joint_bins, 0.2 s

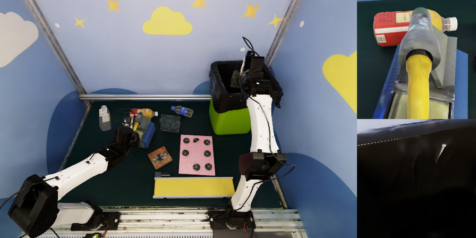R joints -3 108 130 -50 7 4, 514 -355 410, 86 -18 -47, -20 -98 0, 39. L joints -30 76 44 0 -23 -13, 370 170 168, 86 -3 -51, -6 -100 -3, 14. Camera -121 -53 879, 64 -2 -77, -1 -100 1

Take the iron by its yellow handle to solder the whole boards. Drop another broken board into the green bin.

128 131 131 127 129 128 80 127 127 127 128 127 128 1
